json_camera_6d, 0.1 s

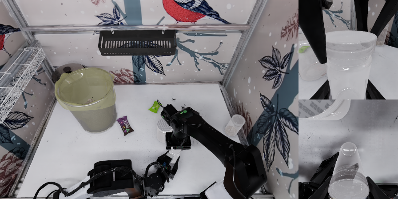R 120 222 793, -1 65 76, 100 -1 1, 56. L 114 272 837, 56 -63 54, 83 42 -36, 54. Camera 873, -1 -65 -76
{"right": {"position": [0.120, 0.222, 0.793], "rotation": [-0.013, -0.762, 0.647, 1.000, -0.006, 0.014], "gripper": 0.056}, "left": {"position": [0.114, 0.272, 0.837], "rotation": [-0.002, -0.653, -0.758, 0.832, 0.420, -0.363], "gripper": 0.054}}

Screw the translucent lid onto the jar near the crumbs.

{"right": {"position": [0.120, 0.223, 0.795], "rotation": [0.353, -0.709, 0.610, 0.936, 0.268, -0.230], "gripper": 0.040}, "left": {"position": [0.114, 0.272, 0.837], "rotation": [-0.002, -0.653, -0.757, 0.833, 0.418, -0.363], "gripper": 0.041}}
